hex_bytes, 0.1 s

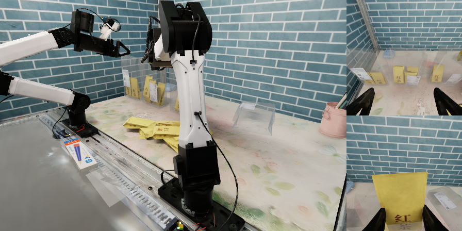R 60 117 886, 67 12 73, 74 -6 -67, 52. L -226 86 933, 65 27 71, 74 0 -68, 88. Camera 377, 0 39 92, 100 0 0

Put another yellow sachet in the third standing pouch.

8017F88088008008009418008008008008008000A9
